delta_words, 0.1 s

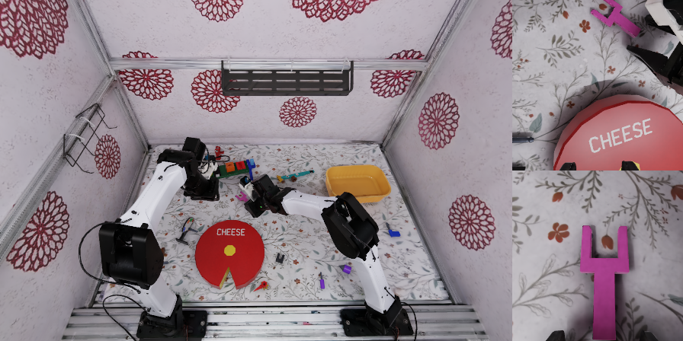R -13 863 539, -43 80 43, 70 0 71, 46. L -143 707 468, 28 94 18, 95 -24 -21, 28. Camera 885, 0 77 64, 100 0 0

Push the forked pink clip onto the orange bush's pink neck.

R left 8 up 1 away 9 tipaway 1 cw 1 tipleft 1 open 1 L right 0 tipaway 0 open 1
